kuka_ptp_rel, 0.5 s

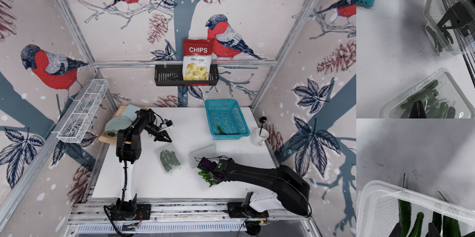R joints 54 81 41 -44 26 111, 192 -159 42, 40 -16 -90, -80 -55 -25, 26. L joints -9 132 111 -90 57 86, 357 105 124, -33 -79 -52, -91 11 41, 0. Camera -107 60 898, 64 -1 -77, -2 -100 0

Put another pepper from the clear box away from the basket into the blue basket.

R: PTP_REL {A1 -0.80, A2 1.22, A3 -2.14, A4 4.35, A5 0.08, A6 -0.50}
R: GRIP(26.2)
